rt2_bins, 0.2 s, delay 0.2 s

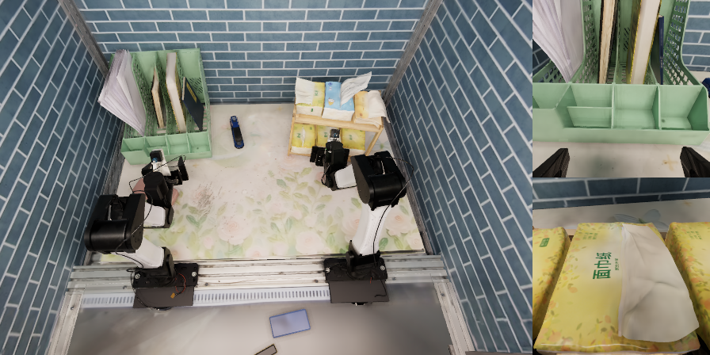R 461 -276 46, 87 -12 -48, -13 -99 0, 93. L 368 324 118, 97 10 -21, 11 -99 2, 93. Camera -197 8 966, 50 -3 -86, -4 -100 2

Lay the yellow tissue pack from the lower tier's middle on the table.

0 131 128 128 128 127 126 0 128 128 128 128 128 128 0
